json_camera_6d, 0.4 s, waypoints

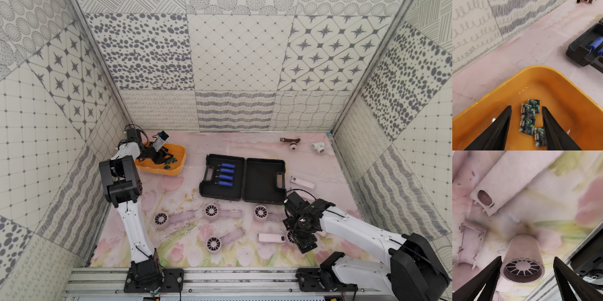R 269 341 814, -1 64 77, 39 71 -59, 77. L -291 14 1050, 58 4 81, 65 58 -49, 49. Camera 886, 1 -64 -77
{"right": {"position": [0.269, 0.341, 0.814], "rotation": [0.922, -0.290, 0.256, 0.386, 0.710, -0.589], "gripper": 0.077}, "left": {"position": [-0.291, 0.014, 1.050], "rotation": [0.492, -0.813, -0.312, 0.646, 0.581, -0.494], "gripper": 0.049}}

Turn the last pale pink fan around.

{"right": {"position": [0.264, 0.344, 0.823], "rotation": [0.916, -0.302, 0.265, 0.402, 0.713, -0.575], "gripper": 0.078}, "left": {"position": [-0.291, 0.014, 1.051], "rotation": [0.493, -0.813, -0.312, 0.646, 0.581, -0.494], "gripper": 0.050}}
